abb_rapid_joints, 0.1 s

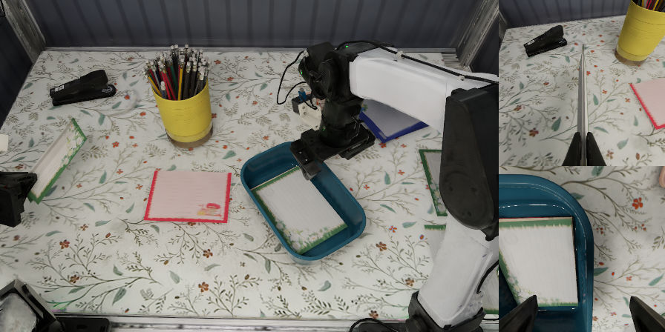R joints 23 104 78 -63 1 -6, 307 -171 92, 2 0 -100, 50 -86 1, 88. L joints 45 45 24 -28 48 40, 234 359 143, 83 -23 -50, -26 -97 1, 4. Camera -129 -41 704, 57 3 -82, 2 -100 -2
T_ROB_R: MoveAbsJ [23.1,103.9,78.4,-63.0,1.2,-6.4], vmax, fine, tool0;
T_ROB_R: g_MoveTo 88.2;
T_ROB_L: MoveAbsJ [44.8,44.7,23.8,-28.3,48.3,40.5], vmax, fine, tool0;
T_ROB_L: g_MoveTo 3.7;

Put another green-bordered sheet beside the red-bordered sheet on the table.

T_ROB_R: MoveAbsJ [28.8,100.0,74.4,-63.5,1.8,-1.2], vmax, fine, tool0;
T_ROB_R: g_MoveTo 89.2;
T_ROB_L: g_MoveTo 0.0;
